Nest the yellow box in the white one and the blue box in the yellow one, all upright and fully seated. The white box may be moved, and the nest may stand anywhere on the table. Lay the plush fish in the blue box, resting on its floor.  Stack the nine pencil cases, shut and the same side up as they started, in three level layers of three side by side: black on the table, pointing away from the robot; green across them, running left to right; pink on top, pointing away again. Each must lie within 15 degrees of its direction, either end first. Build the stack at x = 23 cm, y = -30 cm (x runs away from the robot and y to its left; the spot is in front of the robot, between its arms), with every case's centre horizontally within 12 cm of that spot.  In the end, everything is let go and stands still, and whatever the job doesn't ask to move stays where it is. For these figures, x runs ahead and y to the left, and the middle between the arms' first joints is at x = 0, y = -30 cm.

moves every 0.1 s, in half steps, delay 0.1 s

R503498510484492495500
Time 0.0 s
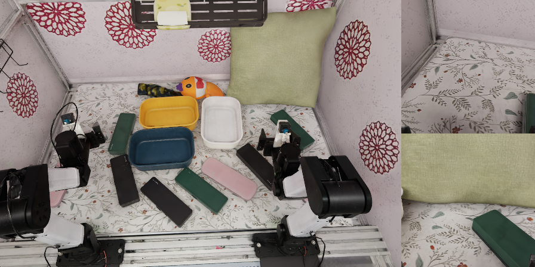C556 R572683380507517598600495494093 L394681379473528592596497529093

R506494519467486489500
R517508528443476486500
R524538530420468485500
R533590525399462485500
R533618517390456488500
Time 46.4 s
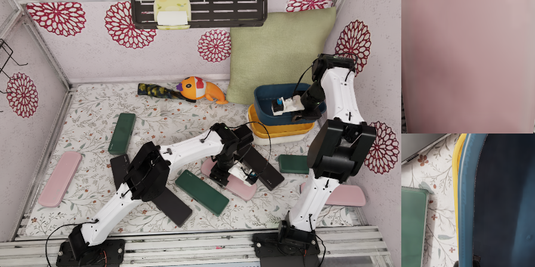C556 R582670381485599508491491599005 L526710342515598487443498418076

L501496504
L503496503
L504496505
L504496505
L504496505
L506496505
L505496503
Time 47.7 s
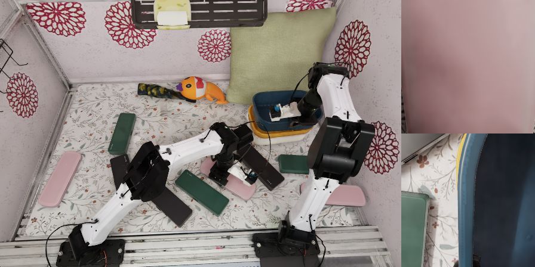C556 R582680381485599507491492599005 L526706343515598489443499418076

R504536513508502498496 L470412518501484504490
R505528509 L440430550503468503490
R505528509504502499496 L418446586504454501490
R504528507 L382474607503440503490
R504536505 L368496616503434503490
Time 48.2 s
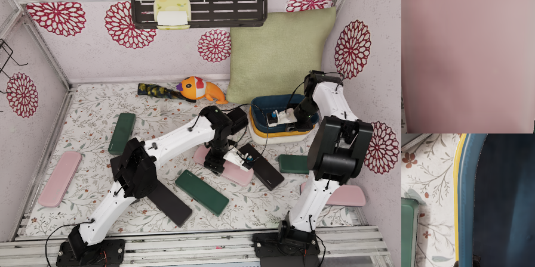C556 R582686382486598509491489599005 L515692352516599495459502409076

R502530499 L363512605501434502490
R503522495494502502496 L369516597503436497490
R503518495492502502496 L368512589505436494490
R501516496492500502496 L367508585506436492490
R501516496492500502528 L373508577505438490490
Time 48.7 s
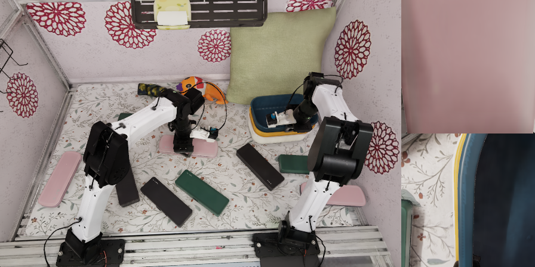C556 R582687382486598511491487599005 L484694370514599500501500400076

R501518496492500502528 L379510569505440488490
R502518493492502502520 L401524552502450487490
R501518491492502502500 L421534541500458485490
R500482485490500501500 L450532528500470487490
R498444480490500501500 L470522524500478487490
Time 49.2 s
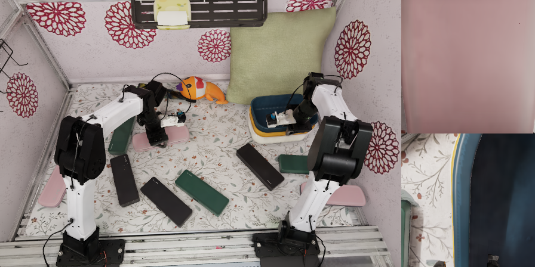C556 R582688382485598510491489599032 L460698379516599505533500406076

R478392475492508507500 L490510516501490491490
R459360469495516510500 L502502512502496493490
R415382449496530514540 L506502506
R376410431497540518540 L508500506501502496490
R349446411500546519540 L508502506
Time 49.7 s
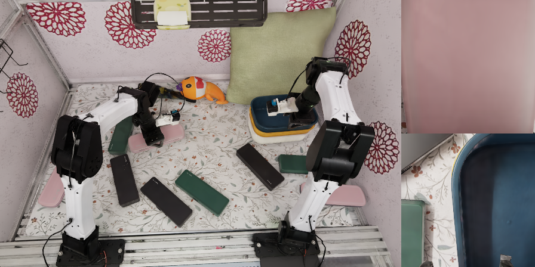C556 R573670379484598510500490599071 L458699380517598506537500407076

R346470407501552518523 L508500506
R356496415503558516514 L508500506
R368506432508562512500 L506500506
R367518441510564514500 L504500505
R364524446512566517500 L503502503
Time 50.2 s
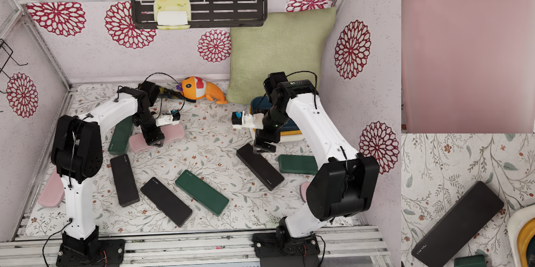C556 R542671356480598509524495597093 L459698380518598507536500407076

R361534449513566523500 L501504502
R360542453513568527500 L498504501
R361554457513566527500 L498504501
R360560461511564528500 L498506501
R376546471512556526500 L498506501
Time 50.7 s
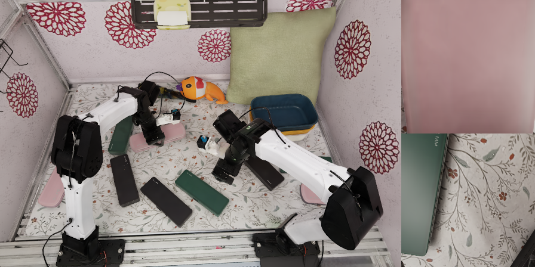C556 R516685337479597514549498587093 L460698380519598507536500407076

R391536479510548526500 L498504501
R417512490509530522500 L497506499
R437496492508516520500 L497506499
R458486505509508516500 L497506499
R471486509508506512500 L497506499
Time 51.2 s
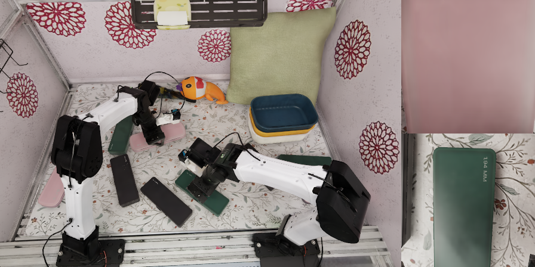C556 R502691329474595516560503580093 L459698381519598507536500407076

R479486515507506510500 L499506498
R482488516509504508500 L499506498
R482486516509502508500 L499504498
R482486516509502510500
R483486514507502508500
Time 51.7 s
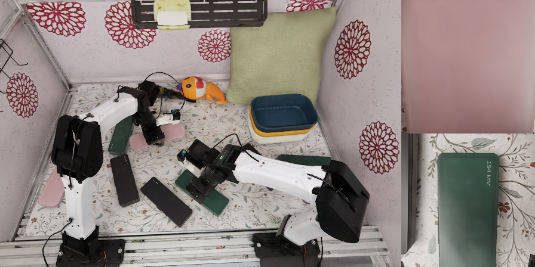C556 R501691330473595518561503579093 L459698381519598507536500407076

R486488510506502506500
R491490505
R495492504
R497494503
R499494503
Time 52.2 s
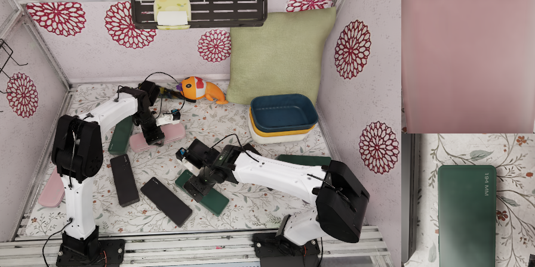C556 R500690331471594520562502578093 L459698381519598507536500407076

R498494501
R500494500
hold
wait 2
R504522492487502491500
R505546484476504482500
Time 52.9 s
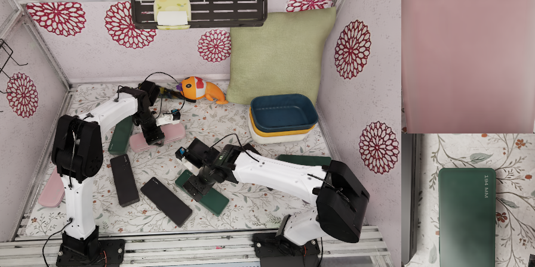C556 R499689331471593520562502578093 L459698381519598507536500407076

R507590483472504477500
R512630479474502477500
R517620482482500483500
R515596489491498490500
R509562495
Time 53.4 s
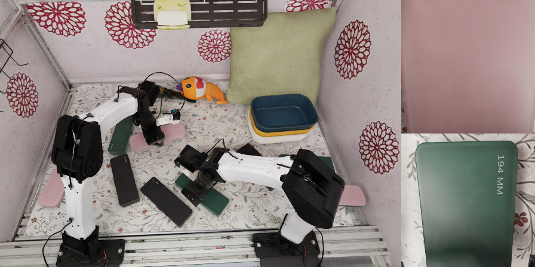C556 R501706330483598511564502577093 L459698381519598507536500407076

R505548496499498498500
R508536493498498494460
R514530491496498493460
R514524490496496493460
R514522490496496493460
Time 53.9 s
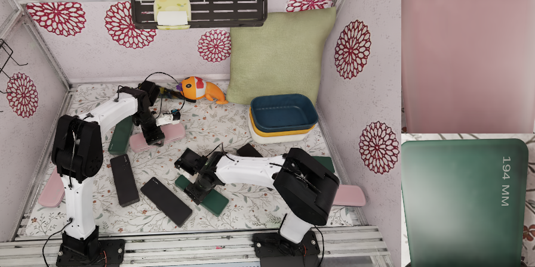C556 R500708331481597512564503577069 L459698380519598507536500407076

R515482489495498491460 L501524504501502502490
R517442488495498491460 L502548508
R521412494491492492490 L502562508
R523396501490488495490 L501564504
R534432542489486493490 L501548504
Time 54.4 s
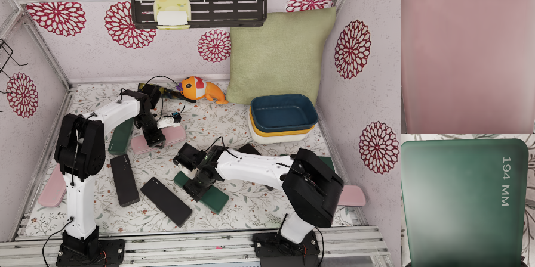C556 R498696332480597513562502578069 L459706380518598504536498407076

R548476580488488489490 L502534506
R556510613488490489490 L502520506504502499514
R552526628489488491490 L501516504504502499509
R547524632487488493490 L501508504502502499508
R543516633491488497490 L501504502
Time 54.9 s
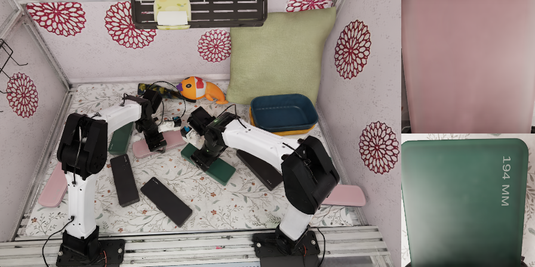C556 R507691358483598512564501577069 L459709381518598506536499407085

R541516626489490499490 L499462498
R541522613489490499490 L499420496
R531536593489490499490 L499384490499488504500
R520548580492492500490 L496362480500474508500
R513568536489494499490 L498392454503444510508
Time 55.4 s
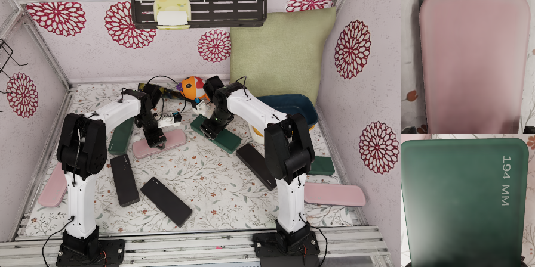C556 R514692387483597515564499576069 L459699382517598506540499408085

R512582505487496500490 L501434437504420511508
R509562487489498499490 L507468414502402512505
R505544484489500499490 L509484414504392511500
R505528488491500499490 L505484415509386510500
R503522491491500499490 L501476416514382510500
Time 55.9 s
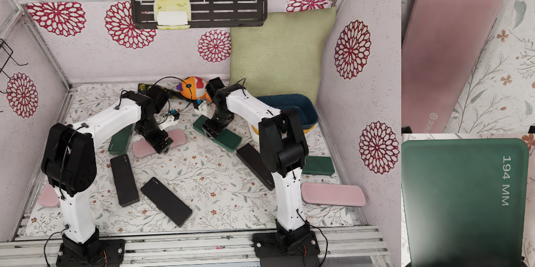C556 R515698388484598514564500577069 L462692364504600508579502438092

R503520491491500499490 L496472413518382511500
R503520491491500499490 L493472408521382512500
R503520491491500499490 L488478405523382512500
R503518491491500499490 L486478406526380511500
R505518490491502499490 L487484412532380509500
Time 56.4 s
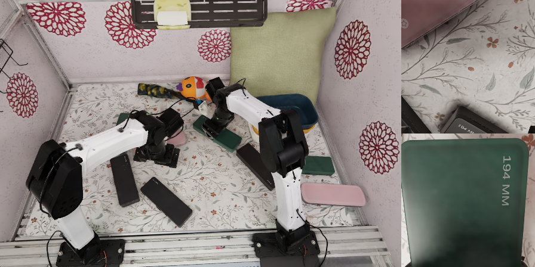C556 R515698388484598514564500577069 L465689344490599513599511498092

R503518491492500500490 L486488414536382508500
R503514491494500500490 L485490417540386507500
R502510493 L483486419542390506500
R501504496 L494478439540406502500
R501504496 L503470455537420499500
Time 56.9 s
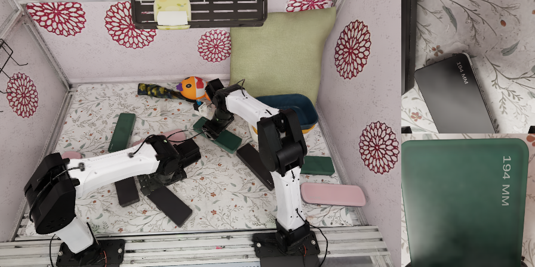C556 R515700388484598511564501577069 L470690327477595520582508557092

R501504497 L501476468527444498500
L499486475516466497500
L489494485509482501500
L482496491506490505500
L479496494504494507500
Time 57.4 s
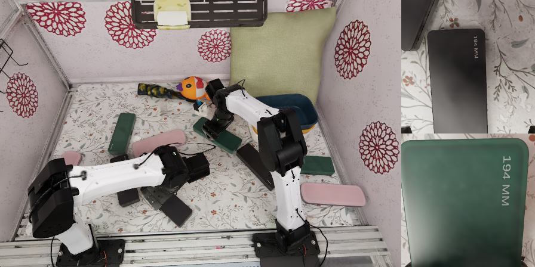C556 R515700388484598511564502577069 L473688323476594523568499574092

L479496494502496508500
L479496494502498508500
L479496494502498508500
L482496495502500508500
L487494498504500505500
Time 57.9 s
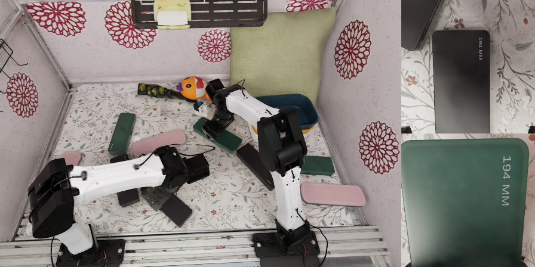C556 R515700387484598511564502577069 L471688322474594522566501575092

L492492500
L496494501
L498496501
hold
hold
